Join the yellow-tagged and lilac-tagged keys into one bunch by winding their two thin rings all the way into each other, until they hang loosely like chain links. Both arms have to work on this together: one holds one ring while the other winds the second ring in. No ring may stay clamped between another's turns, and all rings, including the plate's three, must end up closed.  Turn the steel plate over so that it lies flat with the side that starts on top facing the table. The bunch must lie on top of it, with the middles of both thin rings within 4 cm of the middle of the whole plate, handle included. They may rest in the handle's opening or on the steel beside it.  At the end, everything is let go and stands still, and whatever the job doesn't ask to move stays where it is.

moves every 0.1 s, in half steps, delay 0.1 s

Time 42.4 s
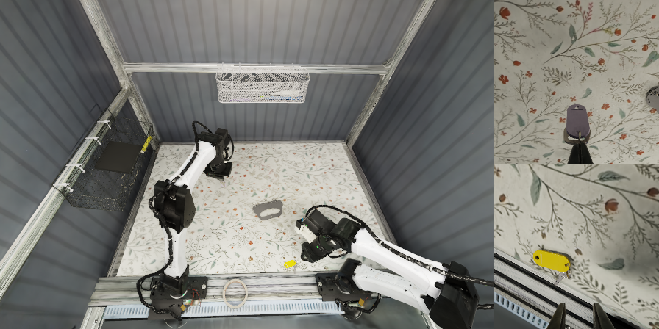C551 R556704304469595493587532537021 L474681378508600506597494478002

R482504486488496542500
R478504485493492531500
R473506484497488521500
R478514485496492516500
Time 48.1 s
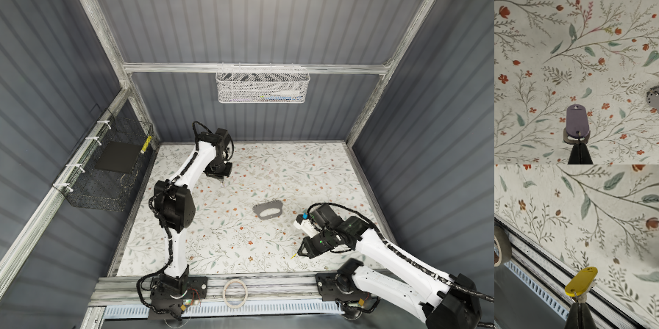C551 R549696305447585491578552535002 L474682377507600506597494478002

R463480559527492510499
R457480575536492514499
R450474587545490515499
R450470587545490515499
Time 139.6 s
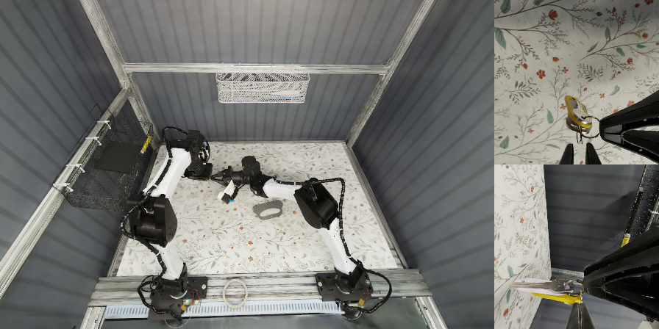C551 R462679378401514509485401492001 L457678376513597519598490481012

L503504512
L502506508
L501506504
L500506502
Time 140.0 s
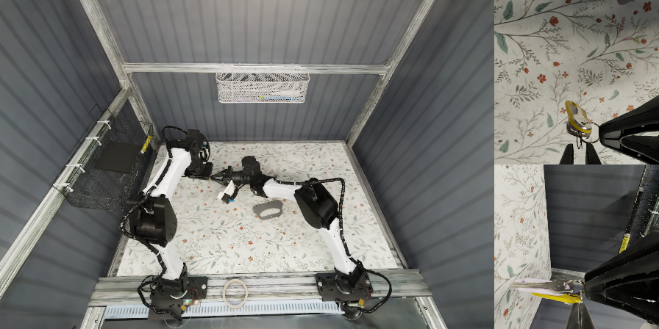C551 R462679378401514509485401492001 L457678377513597521598490482012

L500506500
L500506500
L500506500
L500504500
hold
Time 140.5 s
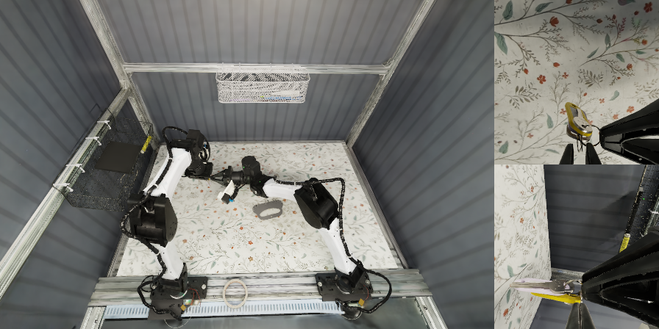C551 R462679378401514509485401492001 L457678378513597520598490482012

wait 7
L500500500500500500495
L500500498500500500495
L500498498500500500495
L500498498500500500495
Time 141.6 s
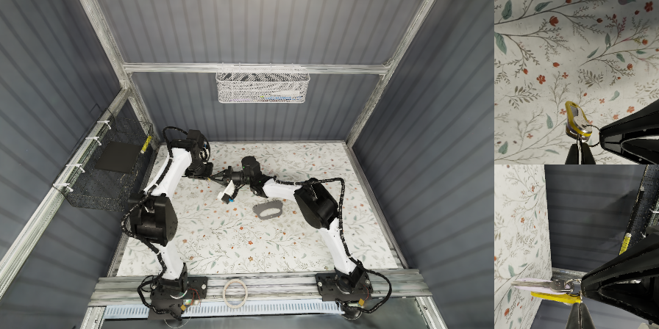C551 R462680378401514509485401492001 L457678378513597520598490482005

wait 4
L500498500500500502505
hold
hold
hold
R500502502498492509500
R501506504494486516500
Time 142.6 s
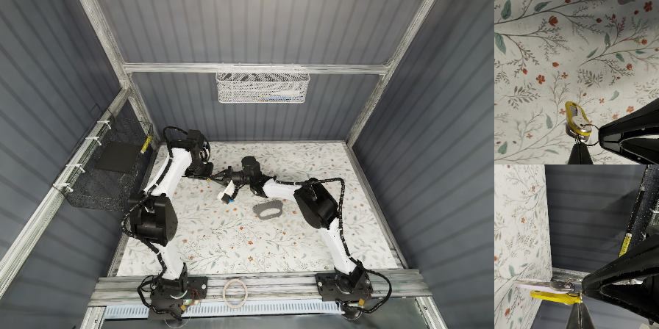C551 R462680378401514509485401492001 L457678378514597520598490482002

R502508501482488519500
R504510499470492520500
R505506495461498516500
R505506495454500514500
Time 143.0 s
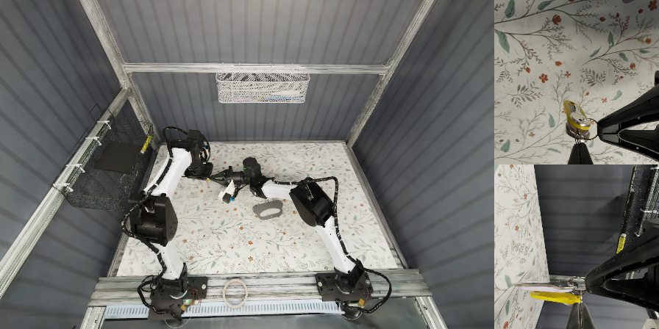C551 R461681379400506504494400499001 L456679377512597520598492482002

R505510497449502511500
R505514495448504507500
R505516495446504505500
R505518495446504505500
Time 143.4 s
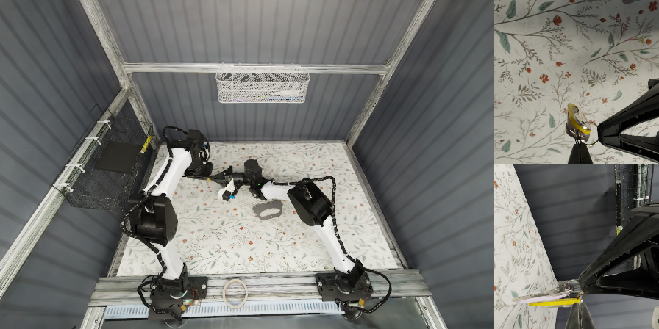C551 R461680379400501503500402520001 L456678378512597520598492482002

R505520497443506504500
R505520497443506504500
R505522497443506502500
R503522495443506502500
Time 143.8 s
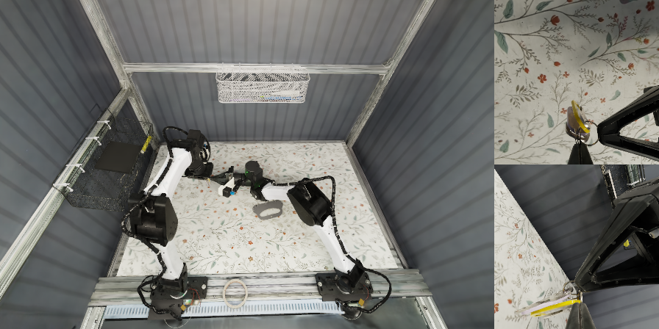C551 R461680378400499504503408540001 L457678377513597520598491482002

R502522493442506500500
R502522493442506500500
R502522491442506500500
R499518490442506500500
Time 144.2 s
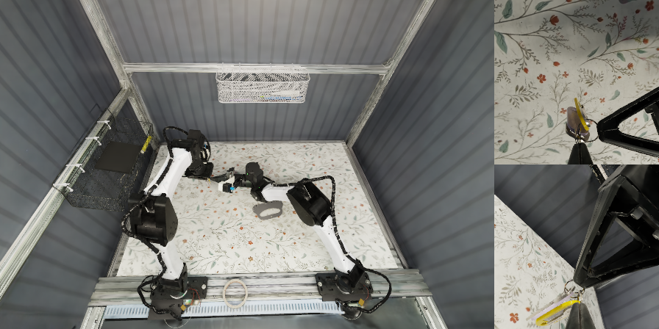C551 R462681378400498507506422563001 L457678377513597520598491482002

R499514490456504499500
R500512492470504497500
R502510491483504498500
R502510493487504497500
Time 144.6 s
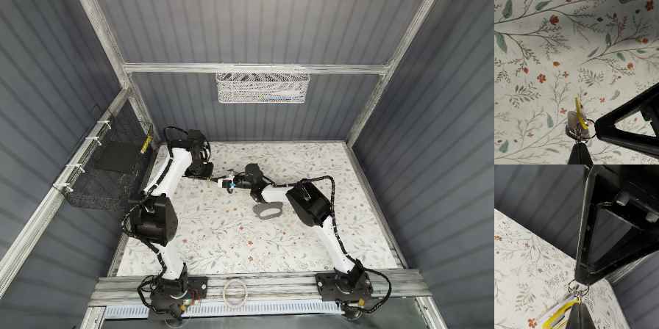C551 R461682378400499508507434575001 L457678377513597520598491482002

R502510491491502496500
R502506491493502498500
R502504491495502497500
R503500495
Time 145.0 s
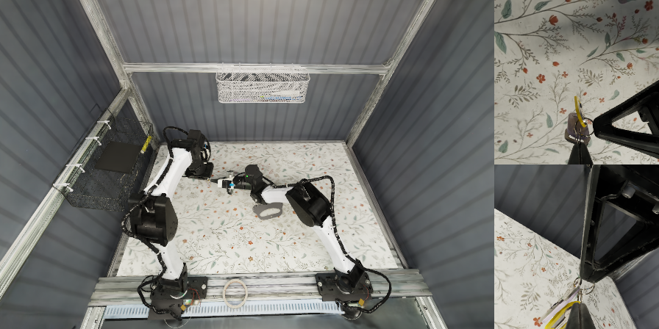C551 R461684377400499509508437577001 L457678377513597520598491482002

hold
hold
hold
hold
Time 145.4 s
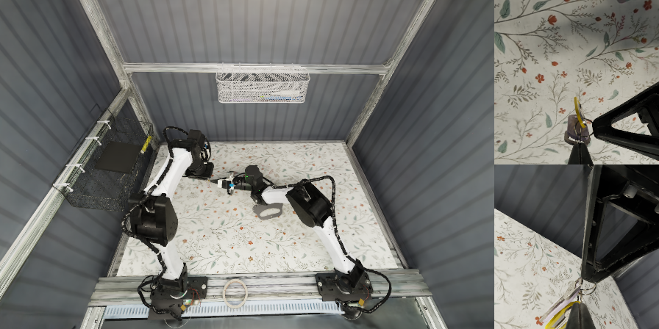C551 R462684377401500510508437578001 L458678377513597520598490482002

hold
hold
L496500501
hold
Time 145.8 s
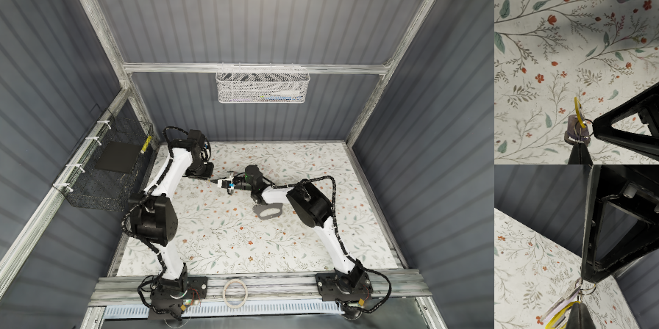C551 R462684377401501510508438578001 L458678377513597520598490482002

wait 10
R500498498487500505500
R499496494473502509500
R499494494460504512500
R498492492454504514500
R499490494452504512500
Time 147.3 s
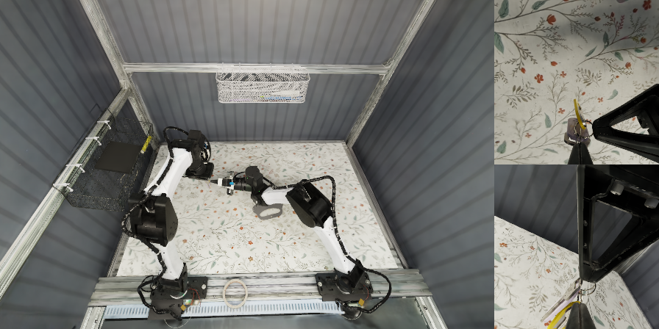C551 R462684377401499512511448584001 L458679377514597519598490482002

R499488494449502511500 L497498503
R499488494449502511500 L497498503
R499486494449502511500 L497498503
R499486494449500511500 L497498503
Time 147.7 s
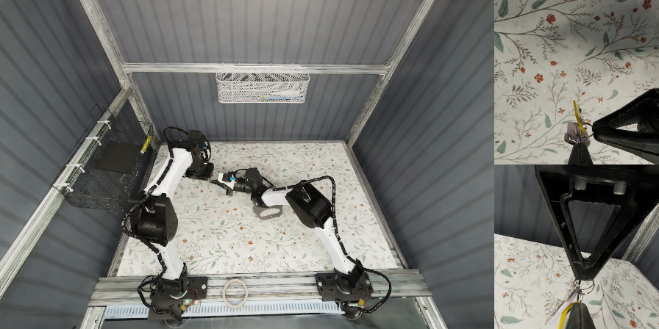C551 R462684376401499516515469594001 L458679377514597519598490482002

R499486494449500511500 L497498503
R499484494449500509500 L497498503
R499484494447500509500 L496498501
R499484494447500509500
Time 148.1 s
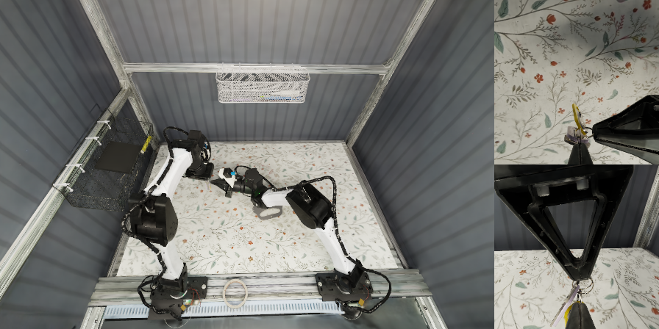C551 R462684376402500517517490598001 L458679377514597519598490482002

R499484494447500511500 L496498501
R499488494449498509500
R497492495449498509500
R499492494448498507500
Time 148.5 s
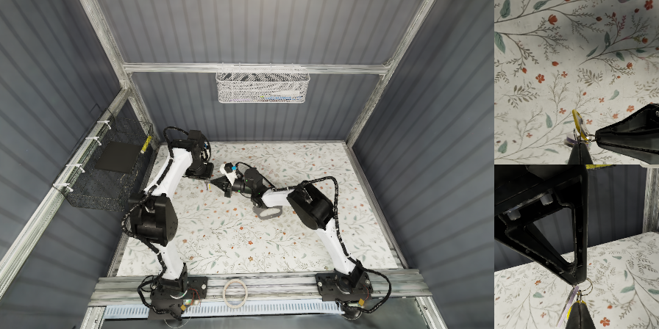C551 R462682376402501519518516597001 L458679377513597520598490482002

R499492494446498507500
R498490492446498507500
R498490492446498507500
R498490492449498509500
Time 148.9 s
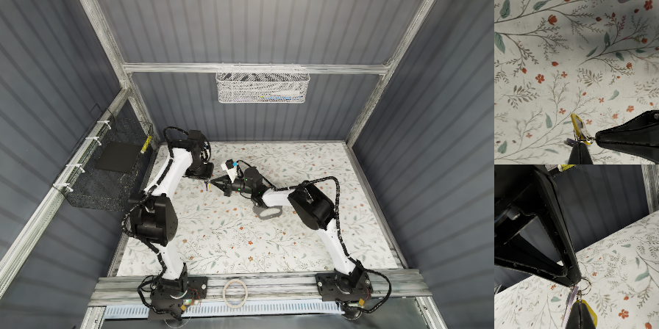C551 R462682376402503519519540590001 L458679377513597520598490482002

R498490492449498509500
R498490492449498509500
R498490490448498507500
R496490491448498507500
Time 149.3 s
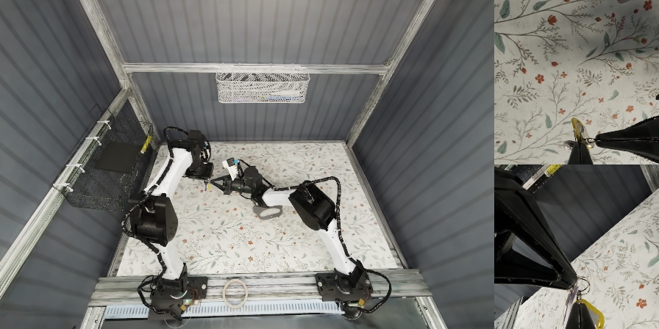C551 R462682376402504520518563575001 L458679377513597520598490482002

R496490491448498507500
R496488491449496509500
R496488491449496509500
R496488493463496507500
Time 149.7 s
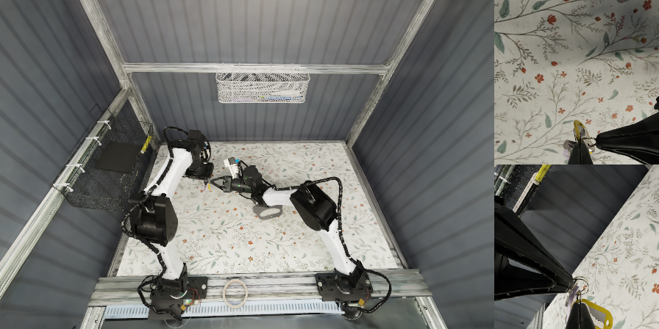C551 R462682376402506520517579559001 L458679377514597520598490482002

R496488493476496504500
R496488493488494503500
R496488493495494503500
R496488493497494503500
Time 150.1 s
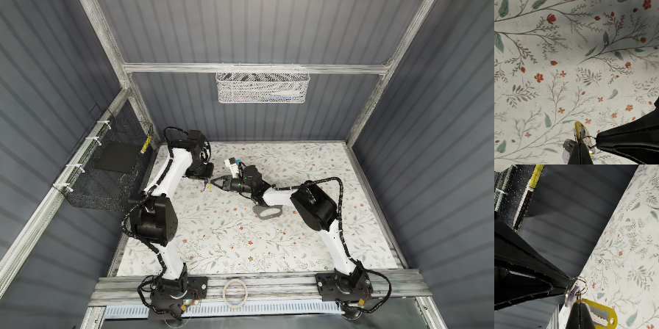C551 R462682376402507520516587546001 L458679377514597519598490482002

R496488493499494502500
R496488493
R496488493
R496488493502496501500
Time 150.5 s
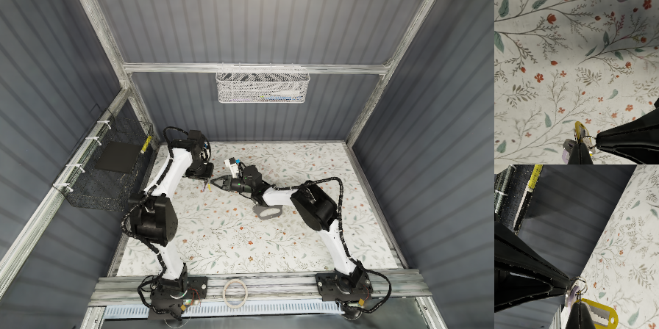C551 R462682375402508519516588544001 L458679377514597519598490482002

R496490493
R497490495
R497492495
R497492495
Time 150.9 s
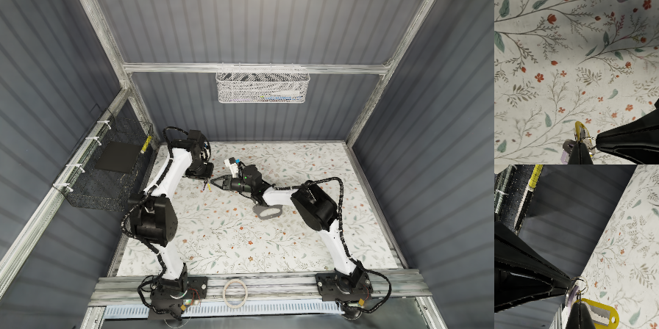C551 R462681375402508519516588544001 L458678377514597520598490482002

R497492495
R497494497
R497494497
R497494497
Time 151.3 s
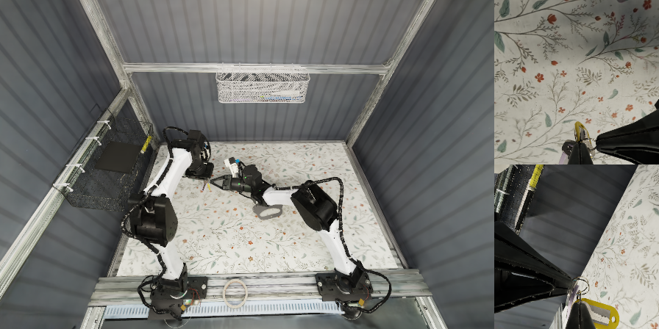C551 R462681375402508519515588544001 L458678377514597520598490482002

R499494496
R499494496
R498492499497498503500
R496492499492498502500
R494490500486498503500
R492490500483498504500
R492488502481500505500
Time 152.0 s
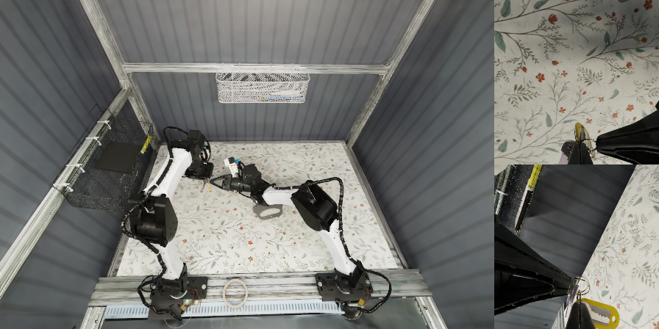C551 R461681375402508518515589542001 L457678377513597520598490482002

R492488502481500505500
R494488501487500505500 L502502501
R494488501491500504500 L502502501
R494488501495500505500 L504502501
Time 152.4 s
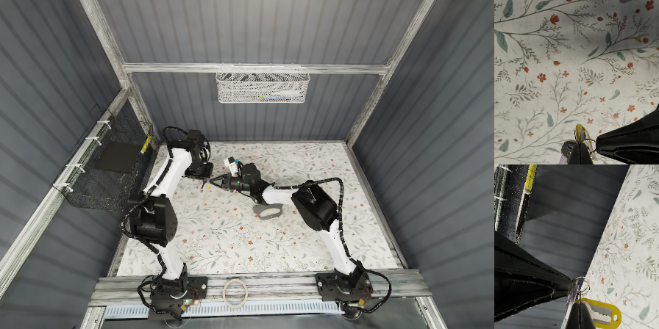C551 R461681375402510517515593534001 L457678377513597520598491482002

R494488501 L504502501
R496488501 L504502501
R496490501 L504502501
R496490501 L504502501
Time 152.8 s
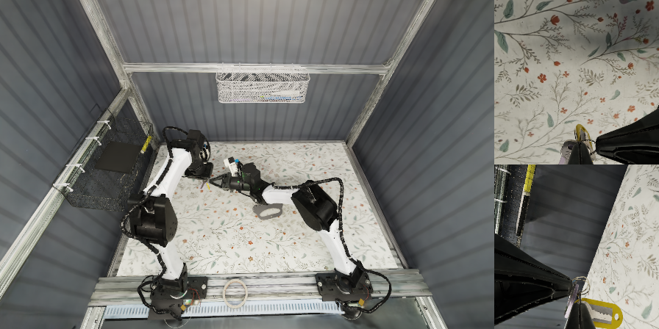C551 R461681375402510517515594532001 L457678377513597520598491482002

R496490501 L504502501
R496490501 L504502501
R496490501505500503500 L504502501
R496490501505500503500 L504502501
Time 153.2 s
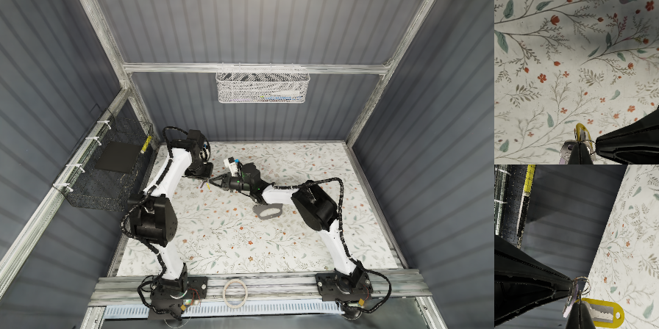C551 R461681375402510517515594531001 L457678377513597520598491482002

R496492501505500503500 L504502501
R498492500505500503500 L504502501
R495494503505500503500 L504502499
R493496504505500503500 L504502499
R491498506505500503500 L504504499
R491504506 L506506499
R489506507 L507510496495502497500
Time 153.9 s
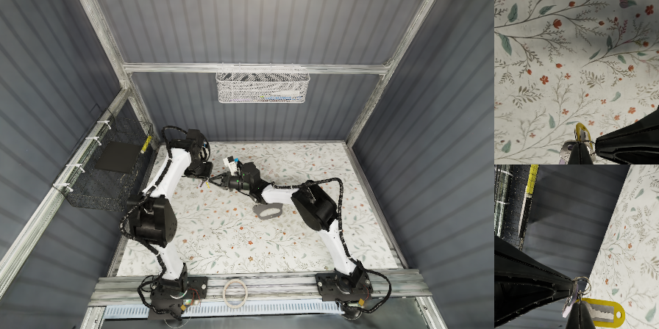C551 R460680376402509517514594531001 L456677378512597522598492482002

R491508506 L509510496493502498500
R493510504 L511510493493502496500
R494510501 L512510491493504496500
R496510501 L514510490493504496500
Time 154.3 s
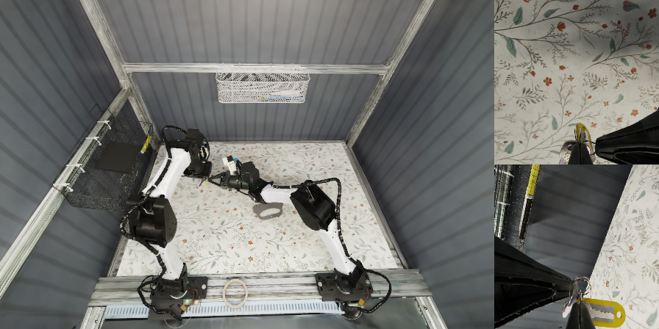C551 R459679377402508517513594532001 L456677378511597523598493483002

R496510501 L514510490493504496500
R496510501 L512510491493504496500
R496510501 L512510491493504496500
R497506503 L512506491495504495500
R497502503 L511502493497502495500
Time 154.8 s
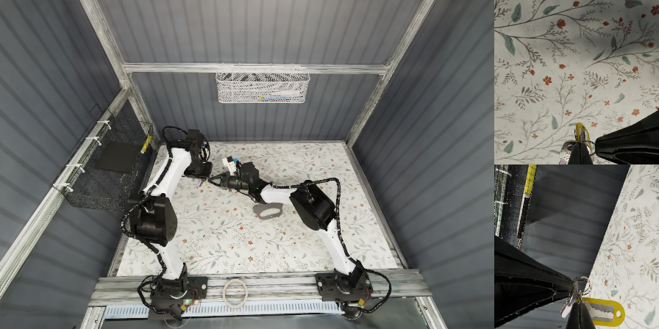C551 R459681377402509516514594531001 L456678378511597521598493483002

R497498503 L511498493
R499496502 L511498493
R499496504 L511498493
R501498506 L509498494
